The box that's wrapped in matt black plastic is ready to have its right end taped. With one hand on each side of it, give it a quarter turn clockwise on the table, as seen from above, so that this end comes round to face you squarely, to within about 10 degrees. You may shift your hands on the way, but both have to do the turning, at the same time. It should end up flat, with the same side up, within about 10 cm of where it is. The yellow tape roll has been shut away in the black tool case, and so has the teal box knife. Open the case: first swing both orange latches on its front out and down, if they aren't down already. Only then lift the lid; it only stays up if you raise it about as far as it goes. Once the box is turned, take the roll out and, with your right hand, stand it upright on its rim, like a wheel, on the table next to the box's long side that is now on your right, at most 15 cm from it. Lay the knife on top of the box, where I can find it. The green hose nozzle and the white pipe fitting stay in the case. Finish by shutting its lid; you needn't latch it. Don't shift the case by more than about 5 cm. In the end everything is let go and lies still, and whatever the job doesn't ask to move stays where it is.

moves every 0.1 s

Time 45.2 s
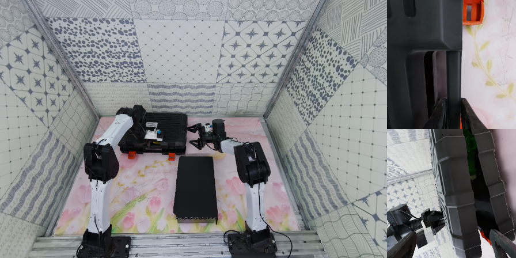C551 R493697403410530533521594473086 L441704388522598499499499400017

L500461509503500499500
L500474507504500499500
L500485506505500499500
L500488506505499499500
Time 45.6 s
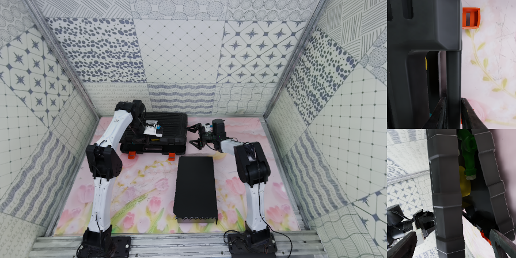C551 R493697403410530533521594473086 L441697389522598498499498400018

L500488506505499499500
L500489506505499499500
L500489506505499499500
L500489506505500499500
L500489505504500499500
L500489505504500499500
L500490505504500499500
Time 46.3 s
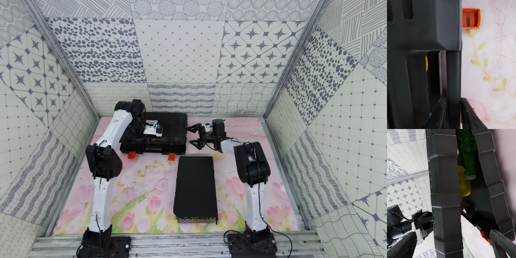C551 R493697403410530533521594473086 L441696389522598499499499400018

L500492504503499499500
L500494504
L500494503
L500495503
L500495503
R489500505 L500495503502500500490
R478499509 L500495503
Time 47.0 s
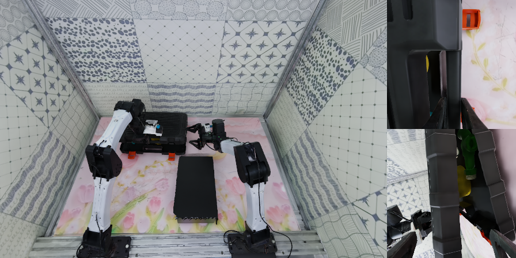C551 R493697402410530533521594473086 L441696390522597499499499400018

R469499514 L500496503
R466501518 L500498502
R478499516498502499500 L500499502
R490496515497503498500 L500499502
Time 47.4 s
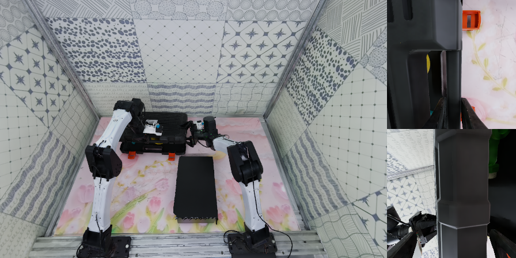C551 R481694405409528530521594475086 L441695390523597500499500400018

R500491513498504498500 L500499502
R503488513498504498500
R503494509498503499500 L500501501501500500531
R503495508499503499500 L500502501501500500531
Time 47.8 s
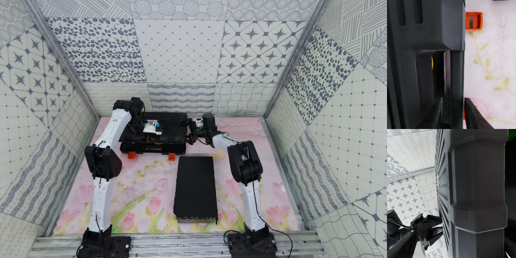C551 R481692406410530531522593472086 L441691392524597506499506400037

R503497507 L500505499499500500521
R503494508 L499519489491500502500
R502492508503502501500 L498531486487500503500
R502491508503502501500 L499531486487500503500
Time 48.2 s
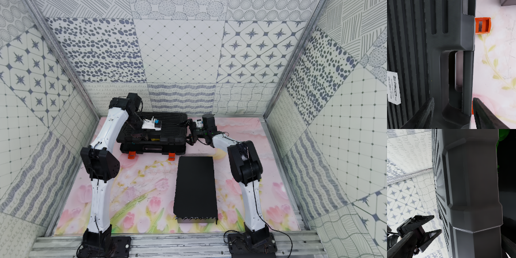C551 R481693406410532531523593470086 L441687394524596512500512401048

R502491508503502501500 L498513484495498503500
R502491508503502501500 L497491483505497504500
R501491507503501501500 L493479477522495506500
R500492506504501501500 L492460480540494506500
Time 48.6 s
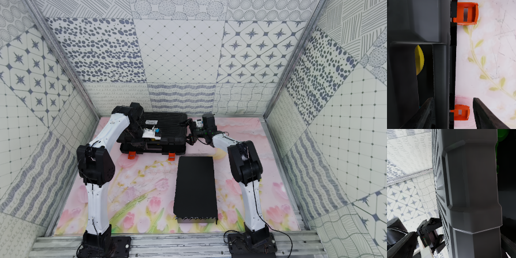C551 R481692407410532531522593470087 L439696385519598510502510400049

R499492505504501501500 L490461481548494507493
R500498502 L487470479545493508492
L484491494544493507483
L482505517548493506487
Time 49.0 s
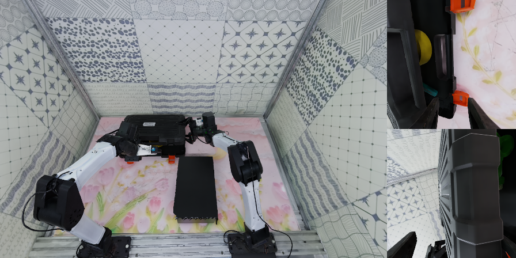C551 R481691408410530532522593471087 L436693370511591540502539408036

L481510530551494505481
L481504535554495505487
L482493541558497504484
L481484545561497504490
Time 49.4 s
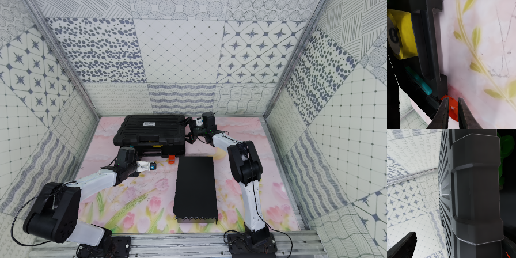C551 R481691408410530532521593472087 L429711368502573568501568427008

L486475560553497502495
L490475567543498502500
L494462568534498502500
L499444565527499501500
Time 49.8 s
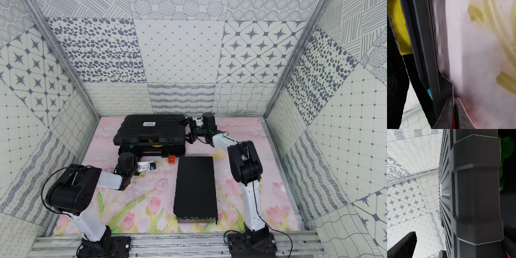C551 R481691408410530533521594472087 L425720377499560580499580440002

R500500500 L500500500500500500500
L500500500500500500500
R499500498 L499509486497500500505
R499500498 L500501495500500500505
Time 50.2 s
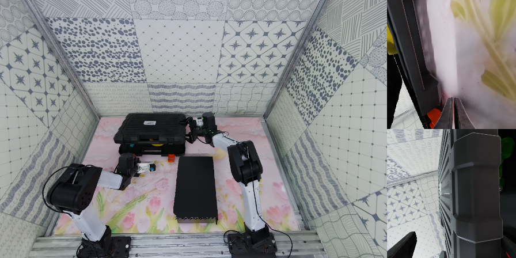C551 R481691409411530534521594473087 L424723376498563578498578437002

R499500498 L502492503504500499500
R499500497 L502491504504500499500
R499500497 L502491504504500499500
R499500497 L502479504509500498500
R498500497 L502466504515500498500
R499500498 L502454505520500498500
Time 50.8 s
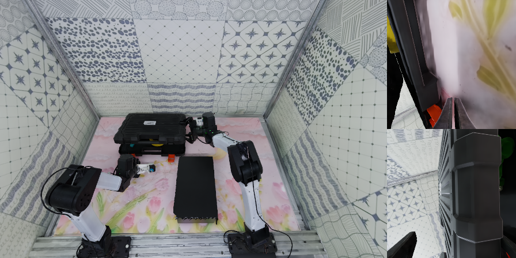C551 R481691409411530534521594473087 L424721374499561579498579439002

R499500498 L502444509524499498500
R499499498 L503440511525499498500
R498498498 L502441509525499498500
R499498499 L501455508520499499500
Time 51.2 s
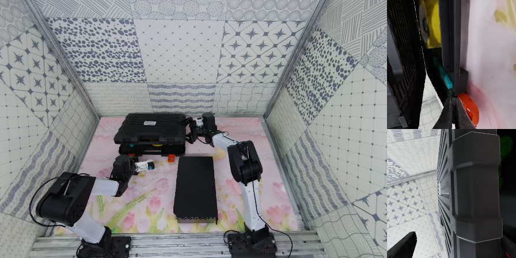C551 R481691408411531533522594473087 L425709375500545589501589455002

R499498499 L500467507514499500500
R499498499 L500477506510499501500
R499498499 L500482504508500501500
L500483504507500501500
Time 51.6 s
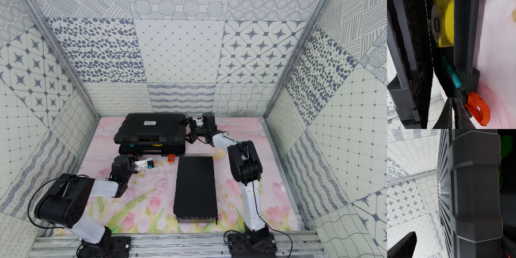C551 R481691408411531533522594473087 L425706376500541591501591459002

L500484503506500501500
L500486503505499501500
L500489502504499501500
L500495501
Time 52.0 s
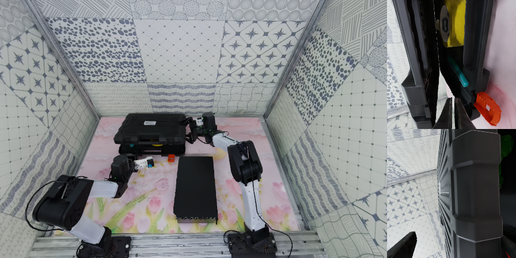C551 R481691408411531533522594473087 L425702377499536593500593464002

hold
hold
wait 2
L500503510499499500500
L500504520498498500500
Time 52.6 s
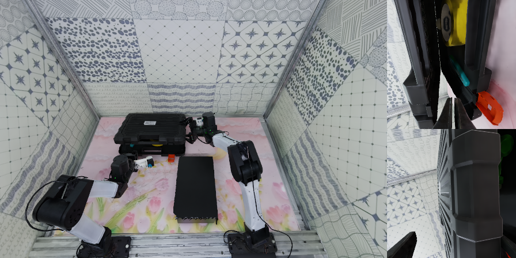C551 R481691408411531533522594472087 L425702377498535593500593465002

L500505530497497500500
L500509535495496500500
L499502526494496500500
L498494516494497500500
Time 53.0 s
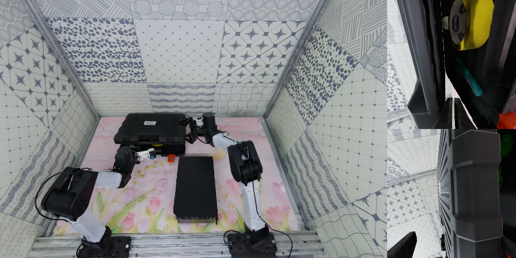C551 R481691408411531533522594472087 L426699387496534594500594466002

L497487510494498500500
L497480509495498499500
R514497495 L498474511
R529496490 L498470514
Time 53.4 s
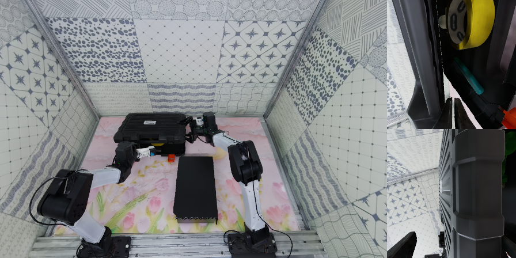C551 R481690408410529532521594473087 L426698389495541591499591459002

R534497486 L498470514503499498500
R542496484501503497500 L498462518505499498500
R542497482501503496500 L498455522506499497500
R536501480500502495500 L498452524507499497500
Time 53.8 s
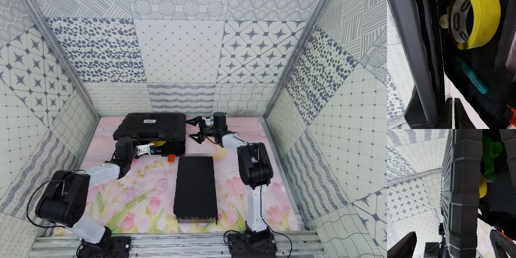C551 R494684404410527534519595474087 L426693391495544590498590456002

R534501477499505491500 L498445528508499497500
R534502473498508488500 L498444530507499497500
R529506474497508487500 L498452526506500497500
R528507477497510485500 L497454528505500498500
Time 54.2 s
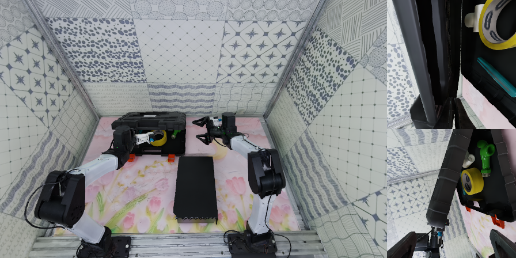C551 R502677398412530538522595477087 L426680399494539592500592461002

R529512480496512483500 L497461529503500498500
R529519479494513483500 L498464531
R531518478493514482500 L498467536
R533518478494515481500 L498472537501500499500
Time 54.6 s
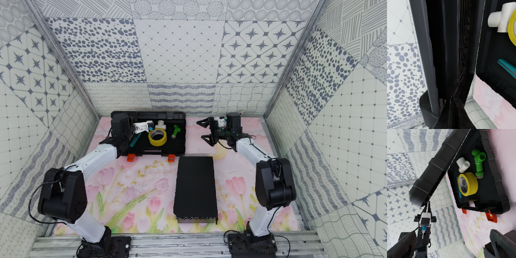C551 R508673394418536545528593477087 L425669406494536593501593464002

R532518479493515481500 L498477535
R525522484493511485500 L497480537
R519527490493508488500 L497482539
R514534493492506490500 L497485536499501500500
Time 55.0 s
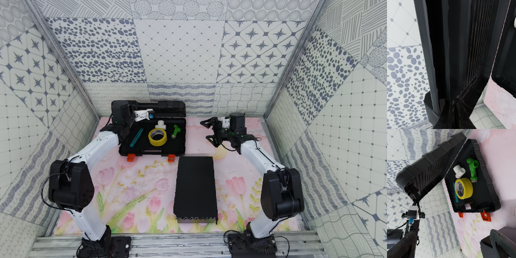C551 R513669390426543552534590475087 L426658419494534594501594466002

R512534493492505492500 L496489536
R511531494493504492500 L496491537
R510528494493504493500 L496494532499500500500
R509523495494503494500 L496497530
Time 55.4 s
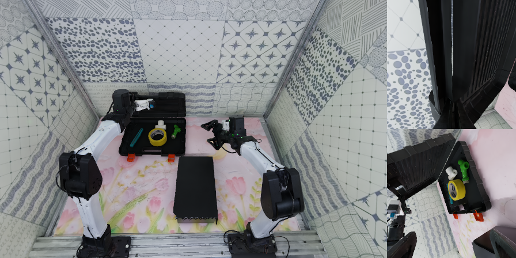C551 R515675389429548552538588470087 L425653430494532595501595468002

R506515497496502496500 L496501526
R504508499498501498500 L496500527
R501503500 L496503524
L496505519497501500500
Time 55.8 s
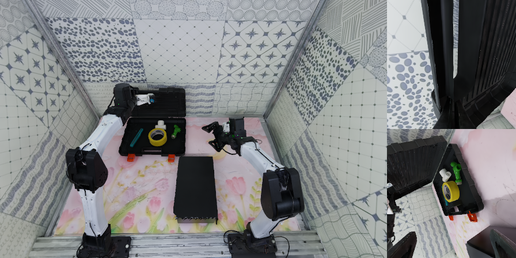C551 R516677388432551552540586468087 L425650437494532595501595468002

L496506516497501500500
L497507515497501500500
L497509512497501500500
L497510512497501499500
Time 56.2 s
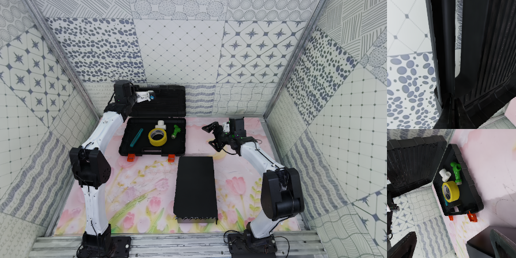C551 R516677388432551552540586468087 L425649440494532595501595468002

L497511512497501499500
L497510513497501499500
L497510512497500500500
L497511509497500500500
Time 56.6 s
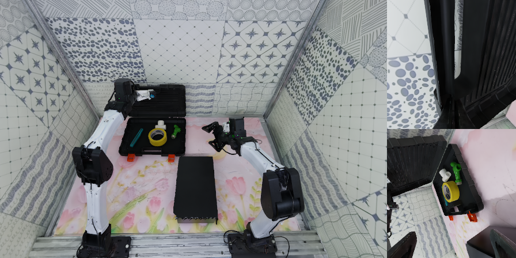C551 R516677388432551552540586468087 L425649442494532594501595468002

L497510507
L496510506
L496509506
L496510506
L496510506
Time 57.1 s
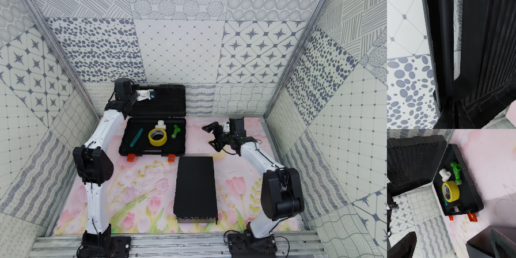C551 R516677388432551552540586468087 L425649443495533594500594467002

L496509506
L496508504
L495507502
L495506502
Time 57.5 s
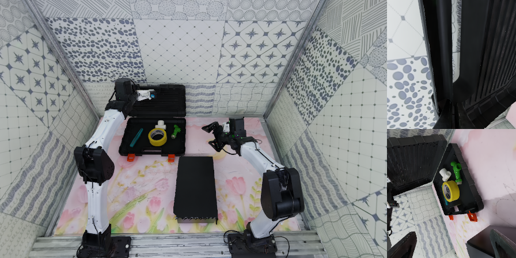C551 R516677388431551552540586468087 L425650443495533594500594467002

L496506502
L495515494
L495523485498499499500
L495534468494495491500
L498524453494491482500
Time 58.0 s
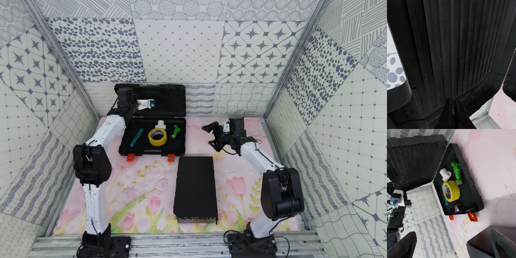C551 R516677388431551552540586468087 L423669438493545589503589455002

L505498450499487474505
L508480455503484469505
L513481466503483467508
L517497471498483466507
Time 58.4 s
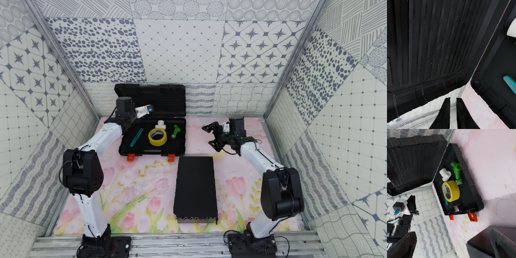C551 R516677388431551552540586468087 L422673426491551586533583454009

L519513475494483465511
L519522475491483465508
L519525474489483465511
L520525474489484465507
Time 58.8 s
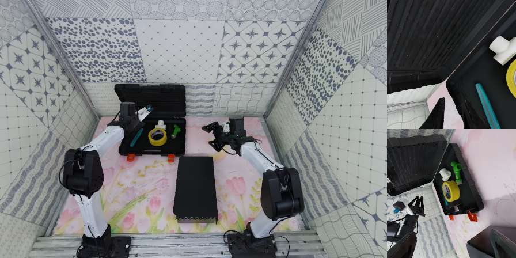C551 R516677388431551552540586468087 L425682422494560580564564458023

L522526474488484465511
L524529474487485465508
L525531474487485465511
L525534474486485465507
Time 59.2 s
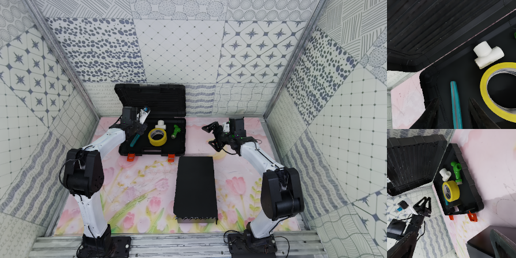C551 R516677388431551552540586468087 L428691417501568573587536466037

L525537474486486465511
L526536475486486465508
L522526481490490474500
L517515488494494483500
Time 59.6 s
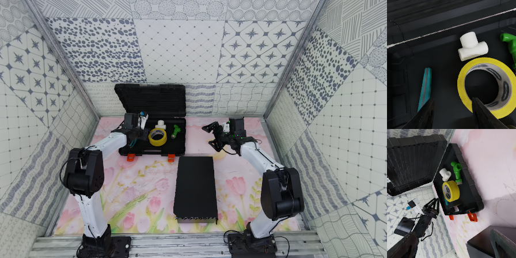C551 R516677388431551552540586468087 L432701411511574566597507477046

L513505493497498491500
L511501494499500495500
L510502493499501497500
L510502493499501497500
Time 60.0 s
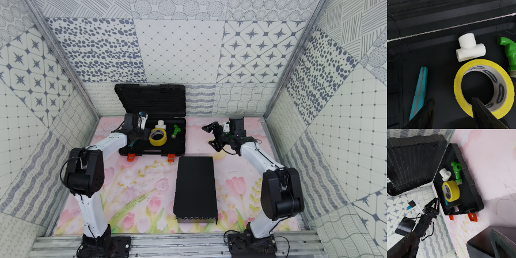C551 R516677388431551552540586468087 L433701411513574566598501479046

L508502494
L507499495
L505496498
L502496499
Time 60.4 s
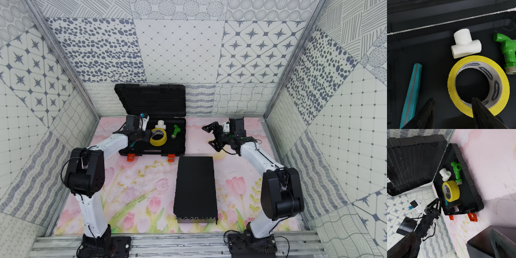C551 R516677388431551552540586468087 L435703410515575565598499478046

L500495500
L499495500
L499495500
L499495500
L499495500
L499495501
L499494501
L499495501
L499496501
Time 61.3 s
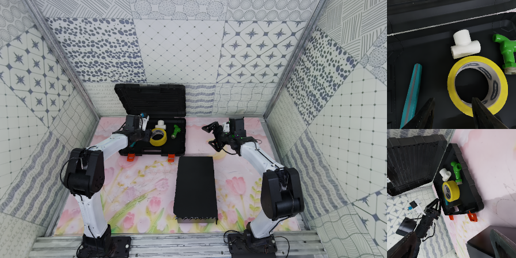C551 R516677388431551552540586468087 L435702410515574565598499478046

hold
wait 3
L502510507
L506520514
L505519514
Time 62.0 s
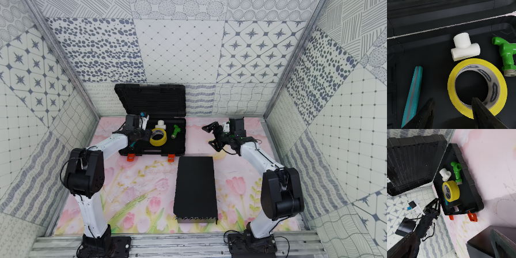C551 R516677388431551552540586468087 L435702411515573567598499478046

L507528517
L507532515
L507530514
L507528513
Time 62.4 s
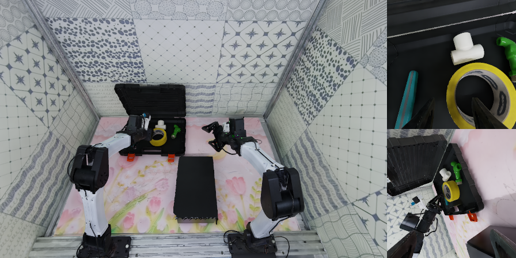C551 R516677388431551552540586468087 L436707415515573566597499478046

L506525512
L505523512
L504522509
L503522507
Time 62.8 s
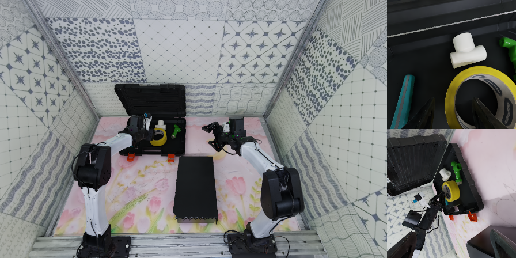C551 R516677388431551552540586468087 L437709417516573567597500478046

L504522508
L504523509
L504525509
L503525507
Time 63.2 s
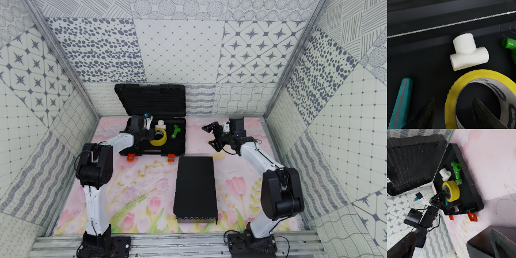C551 R516677388431551552540586468087 L437711419516573567597500478046

L503522505497500501493
L503519504497500501493
L503517503
L502518502
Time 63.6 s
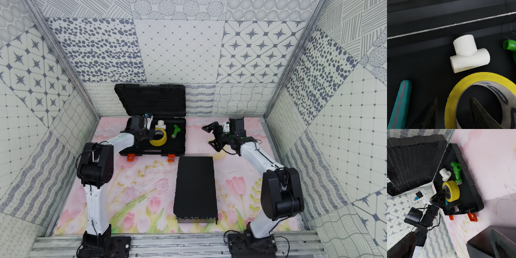C551 R516677388431551552540586468087 L438712420516572567597500478040

L502520501497500501500
L502518500497500501500
L501511499498500501469
L501504500499500501469
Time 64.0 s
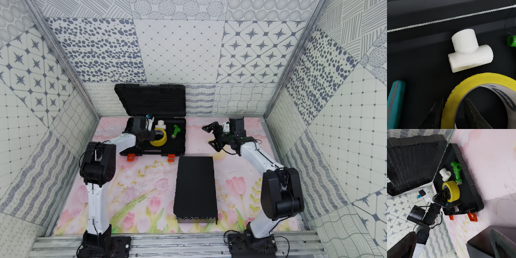C551 R516677388431551552540586468087 L439715420515573566597500478021

L499505498499500501484
L499506498498500501491
L499506498498500500491
L499505497498500500491
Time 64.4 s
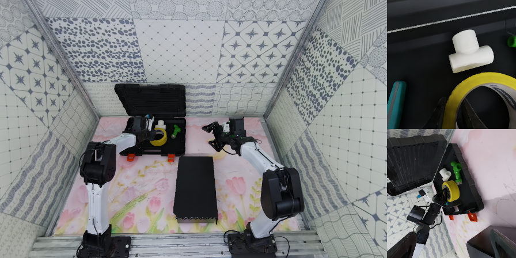C551 R516677388431551552540586468087 L438715421515573566598500478018

L499505497
L499505497
L499505498
L499505498
L499505498
L500505498
L500505498
L500505497
L499490496
L499475495
L499472494
L499457495
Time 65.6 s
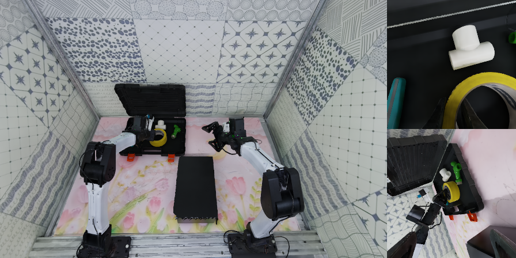C551 R516677388431551552540586468087 L438715419514576563598500478018

L499442496
L499439497504500499490
L501425498506500498490
L503426504510500497490
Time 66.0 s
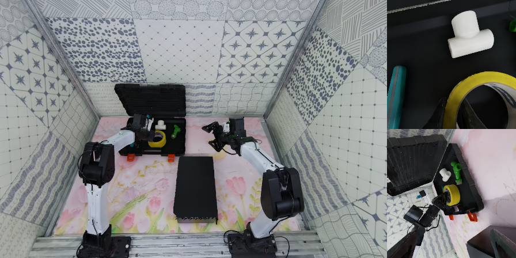C551 R516677388431551552540586468087 L437714415513582556597499478017

L504428509513500497490
L506419508514501496490
L506426508513501496490
L506426508513501496490
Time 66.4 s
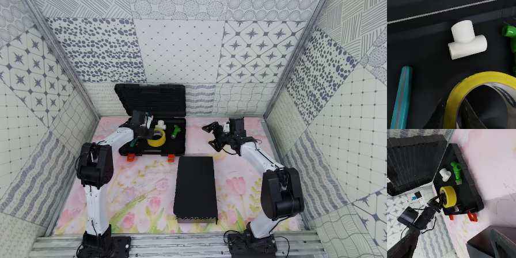C551 R516677388431551552540586468087 L437709415513582555597499478017

R495495494 L516421503512504493490
R495495494 L516426503512504493490
R492490489 L525422498511506490490
R492488490 L521428499512504491490
